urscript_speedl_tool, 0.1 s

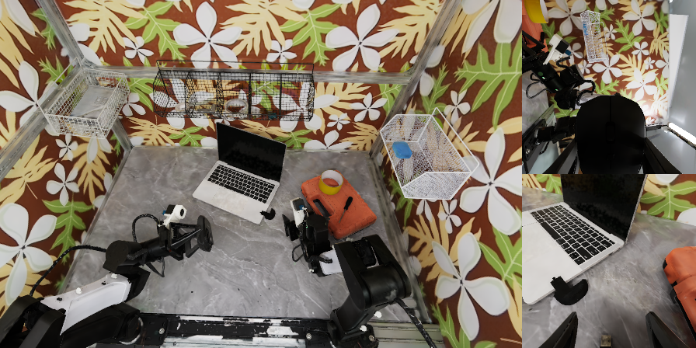R 117 820 454, -33 39 86, 93 -5 37, 63. L -157 630 290, 94 -22 25, -22 -98 -4, 56. Camera 888, 0 79 61, 100 0 0

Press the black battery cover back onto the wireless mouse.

speedl(in_tool([0.018, -0.023, 0.075, 0.18, -0.62, -0.38]), a=5) # right
rq_move(76) # right
speedl(in_tool([0.000, 0.000, 0.000, 0.00, 0.00, 0.00]), a=5) # left
rq_move(131) # left
